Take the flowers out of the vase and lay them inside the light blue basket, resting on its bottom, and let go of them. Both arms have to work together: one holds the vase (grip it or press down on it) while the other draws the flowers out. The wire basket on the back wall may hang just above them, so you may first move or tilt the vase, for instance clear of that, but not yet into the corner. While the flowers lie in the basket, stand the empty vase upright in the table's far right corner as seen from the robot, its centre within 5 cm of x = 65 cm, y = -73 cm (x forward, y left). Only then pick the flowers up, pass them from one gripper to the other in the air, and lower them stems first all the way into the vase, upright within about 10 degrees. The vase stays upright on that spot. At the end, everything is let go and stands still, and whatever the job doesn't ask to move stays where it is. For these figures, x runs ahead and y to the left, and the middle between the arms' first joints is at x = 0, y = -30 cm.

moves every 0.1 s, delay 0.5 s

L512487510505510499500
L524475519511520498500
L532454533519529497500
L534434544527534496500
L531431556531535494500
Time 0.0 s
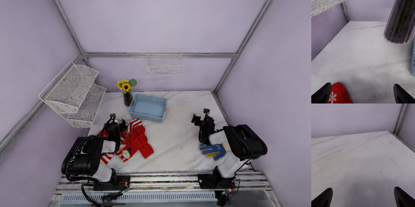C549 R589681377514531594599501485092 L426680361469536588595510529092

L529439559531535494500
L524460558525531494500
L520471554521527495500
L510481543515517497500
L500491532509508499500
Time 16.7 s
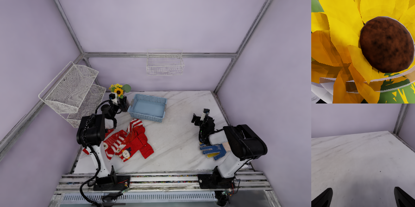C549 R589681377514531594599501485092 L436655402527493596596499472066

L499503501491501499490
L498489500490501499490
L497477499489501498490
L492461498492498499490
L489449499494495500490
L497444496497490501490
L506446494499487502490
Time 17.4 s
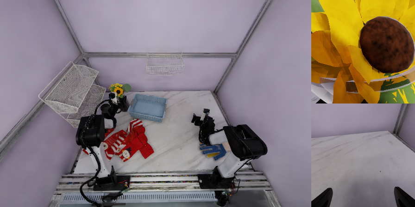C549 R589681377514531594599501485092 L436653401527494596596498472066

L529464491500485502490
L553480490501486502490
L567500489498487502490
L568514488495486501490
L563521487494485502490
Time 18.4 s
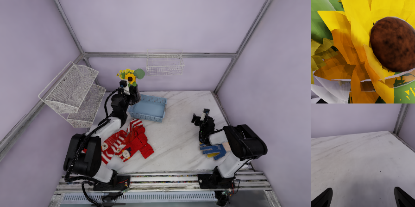C549 R589681377514531594599501485092 L466617392517487598599501483066

L572517494495488505490
L574516493496489505490
L573519492498490502490
L573523491500492499490
L559543494500496498490
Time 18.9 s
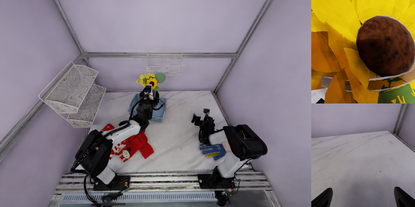C549 R589681377514531594599501485092 L497618383507489599600501493066

L545560497500499499490
L529578501498501502490
L520586505497501505490
L514585505496501508490
L513583504495502510490
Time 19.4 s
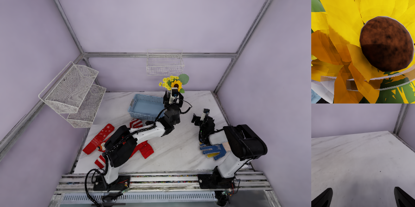C549 R589681377514531594599501485092 L530617377500486599600495499066

L511574504495502511490
L510565504494503512490
L509555503494503512490
L509550503493503512490
L509545503494503512490
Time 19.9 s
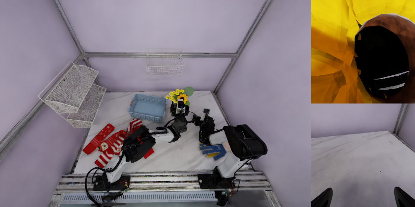C549 R589681377514531594599501485092 L539637375499484599599490499066

L509544503493503513490
L509543503493503513490
L509542503493503513490
L509542503493503513526
L509543503493503513526
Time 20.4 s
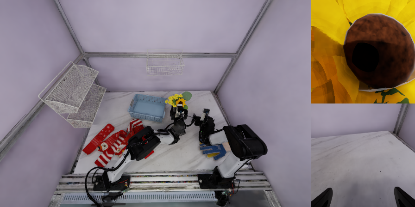C549 R589681377514531594599501485092 L540647375499485599600492500066

L509540503494503512523
L508544504492502514500
L504542504491500514500
L502534503492499513500
L501524502493499510500
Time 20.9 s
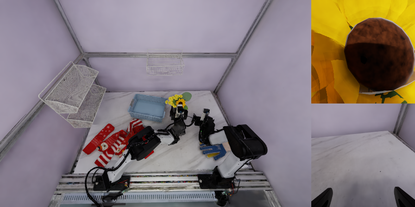C549 R589681377514531594599501485092 L540647375500484599600491499079

L500518502495499508500
L500515501496499506500
L500511501497499505500
L499506500498499503500
L498501500
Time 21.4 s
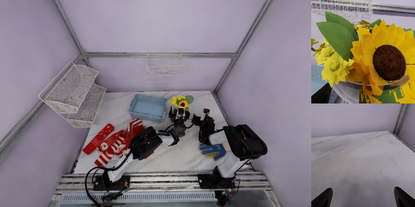C549 R589681377514531594599501485092 L542653375503486599600495496091

L498499500
L499497500
L499496500
L499496500
L499496500
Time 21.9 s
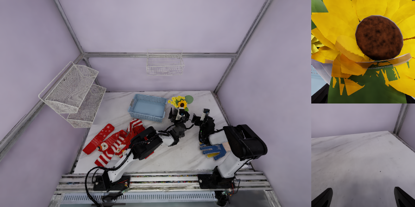C549 R589681377514531594599501485092 L543658376504491600600503496091

L500496500
L500496500
L500496500
L500496500
R490493501503493500500 L494492491502497497500
R480486502507486500500 L488489482503494495500
R470480496510477501500 L497494462502500496500
R464476491512471501500 L510496445500508496500
R461474485513468501500 L514493441495524500500
R461470483515467502500 L512486447490535502500
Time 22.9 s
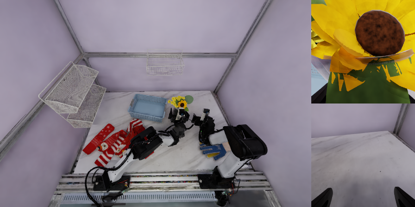C549 R589681377514531594599501485092 L542658376504491600600503497091

R461469481515466502500 L499477462485543502500
R462470480515466503500 L492475474481547502500
R463471478514466503500 L487480480480549504500
R463472477514467503500 L486487479479550507500
R464476475513467503500 L488491479479552508495
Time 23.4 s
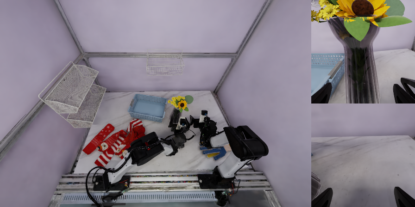C549 R580679374488526596599503512092 L543664358514496599599508486091

R465479474512467503500 L489491478480553508495
R468484475510469502500 L489487485480551506494
R471487476508470502500 L491478491482550504500
R476488482507475502500 L493465500486544500494
R481490488506480502500 L492462506489538498500
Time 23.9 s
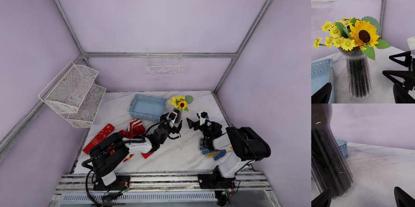C549 R568672368452512587588505547092 L533650353559513580580505440090

R489495495503488501500 L495473513493524499500
R496499501501495501500 L496481519496511499500
R499500503 L499490509497506499500
R500500503 L500494502498504499500
R500499502 L501496496498504499500
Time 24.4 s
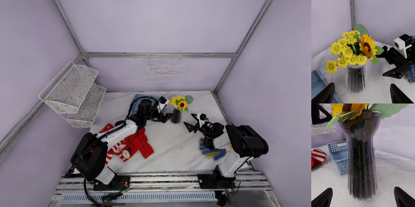C549 R558667360426502567567502574092 L525637360587526541544495410081

R500498502 L500496497499503499500
R500498502 L500496498
R500498502 L500495498
L500495499
L500496500
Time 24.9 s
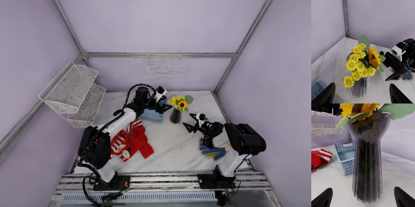C549 R557667360422501563563501578092 L523631367592526530533492406080

L500498500
hold
hold
hold
hold
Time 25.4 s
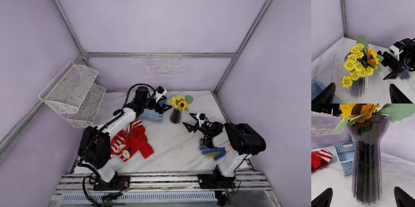C549 R556667360422501562562501578092 L523631366592526528531491405080

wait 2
R500499507500503501500 L504503503499503501495
R500498515500507502500 L508506505498505501495
R492498524500508502500 L519507518498504501490
R484499530500508503500 L526508527499502501493
R475500532500506503500 L535507526500500500491
R473503533499506503500 L539507519500498500494
R475501529500505502500 L541508508500499500492
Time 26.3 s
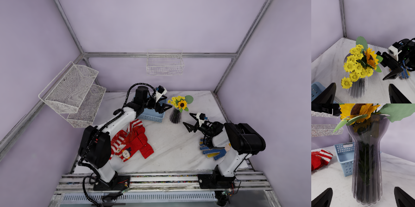C549 R557667361422500563563502578092 L524630367593526527530491405076

R476501526501504501500 L539506506500499500495
R481502518500502501500 L528504504501499499500
R485504511499500500500 L519502503501499499500
R491504504 L511500501
R494504501498500500500 L507496501502500499500
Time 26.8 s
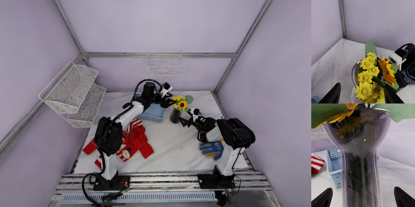C549 R548666372425497565565502576092 L534634377593527524527490404062

R495505500498500500492 L506495501502500499492
R496504500498500500492 L505496501501499499492
R496503500498500500483 L505498500501499499483
R496502500499500500483 L504500499500499500483
R497502500499500499483 L504500499500499500483
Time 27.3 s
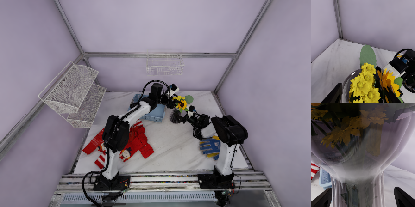C549 R542665377424494565565500576092 L543637378594527522525490404058

R499502501499501499483 L503501500500499500483
R499502501499501499492 L501500501500499500483
R499502501499501499492 L500500501500500500483
R499502501499501499492 L500501501500500500492
R499502501 L500500500500500500492
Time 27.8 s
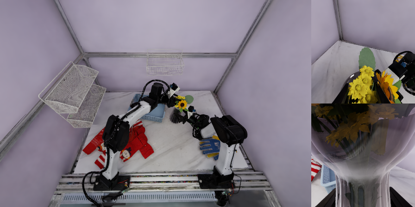C549 R541665376424494564564501577072 L544636378594526522525491404036

R500501500 L500492500500500500492
R500499500 L500484500
L500485500
L499487499
L499494498
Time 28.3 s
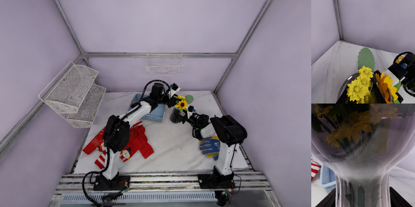C549 R541665377424494565565501576071 L544636378594526523526491404029

L499498497
L499496498
L499496498
L499495498
L499495498
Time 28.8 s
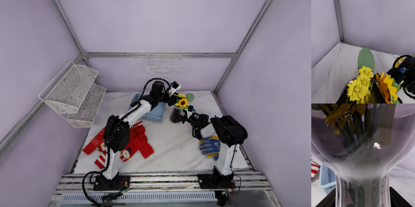C549 R541665377424495565565501576071 L545633378594526523526492404029

L499494499
L500494499
L499494499
L499495499
L499496499
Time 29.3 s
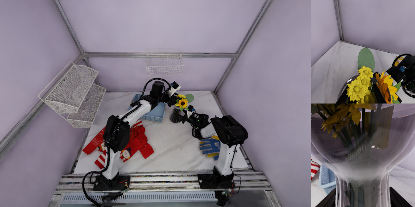C549 R541665377424495565565501576071 L544633378594527523526490404029

L499497499
L500494496496500502490
L500492493492500504490
L500464491495500501490
L500443489499501498490
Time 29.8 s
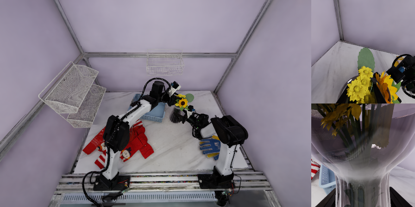C549 R541665377424495565565501576071 L544633378594527523526491404029

L495421486507501491490
L490405482515502485490
L479413472515502485490
L472417465516502484490
L469432465511501490490
L469449470505499497490
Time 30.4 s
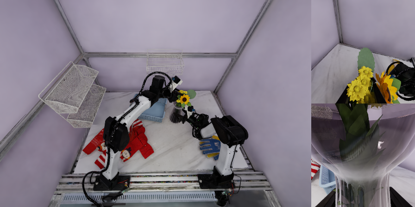C549 R541665377424496565565501576071 L545619377594526523526490404029

L471465487503493506490
L471478502503488514490
R502503502496501500490 L469514519506481527490
R505506505493502499490 L469554534507476539490
R513495511493505499490 L472596543502476548490
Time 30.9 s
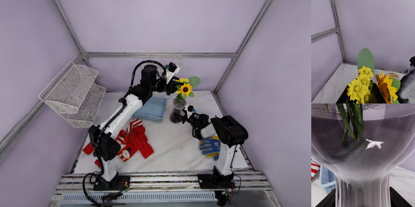C549 R541665377424495565565501576071 L537589366597508525525502403029

R520484516494508499490 L474616545499478552490
R536479528497513500490 L473617536500484554490
R550474539502518501490 L470605525502489553490
R559474548506522501490 L471599516503495552490
R563474551508524500490 L472599513502498552490
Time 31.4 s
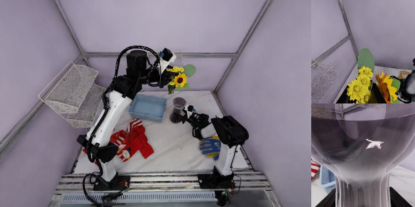C549 R541665377425497566566502576071 L526574363589517542538523410028

R562475551509523500490 L472601510500501552490
R560475550510522499490 L472598507498503552490
R552474545511518499490 L476590504497505547490
R546473539512516498490 L478584502496507543490
R531470529513510498490 L487566499494505530490
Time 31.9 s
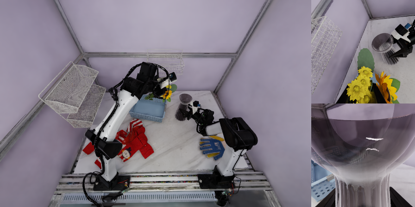C549 R555665386436505577577508564071 L516609373557560556533546418028

R520468521514505498490 L495551498494503518490
R511468514514503498490 L498533499495501510490
R507468511514502498490 L497524499496500506490
R505468510514501498490 L496520500497500505490
R505468510514501498490 L496520501497500506490
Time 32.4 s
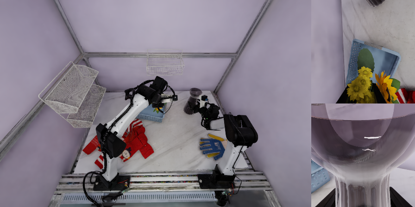C549 R575665401455506589589508544071 L510639373522583552501553415028

R505468510514501498490 L496520501497500505490
R504468508513501498490 L496519501497499505490
R503469505513501498490 L496518500497499505490
R501470503512501499490 L497513501498499504490
R500474501511500499490 L498507500
